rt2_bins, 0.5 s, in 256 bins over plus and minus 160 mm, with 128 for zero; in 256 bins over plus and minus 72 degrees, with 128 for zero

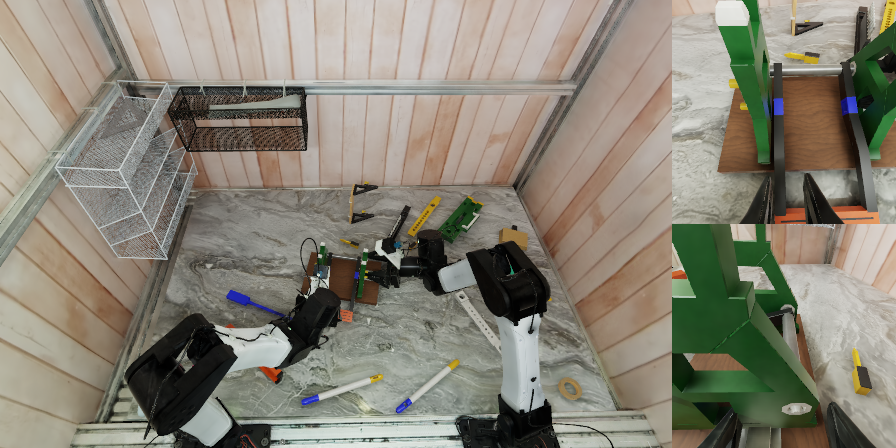R 417 -34 36, 22 94 -26, 98 -22 3, 60. L 316 90 63, 82 -18 -55, -21 -98 1, 23. Camera -123 71 887, 63 -2 -78, -2 -100 0

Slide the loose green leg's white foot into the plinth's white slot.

0 117 98 127 119 151 119 91 128 128 128 128 128 128 193
